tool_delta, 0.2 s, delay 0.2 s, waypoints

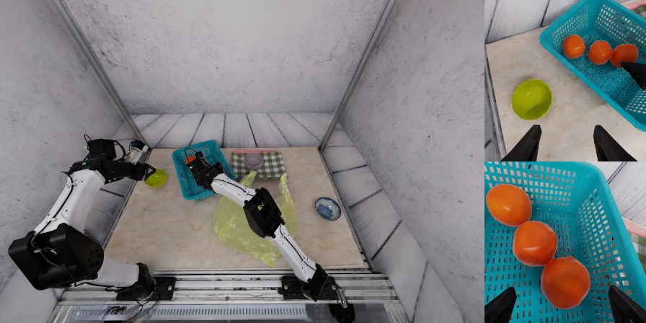R -176 695 547, -11 62 77, 92 -23 31, 95. L -414 570 461, 24 74 63, 94 0 -35, 51. Camera 804, -1 75 66, 100 1 0

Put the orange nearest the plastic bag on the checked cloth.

R490500520500501501500 L500501500500500499499
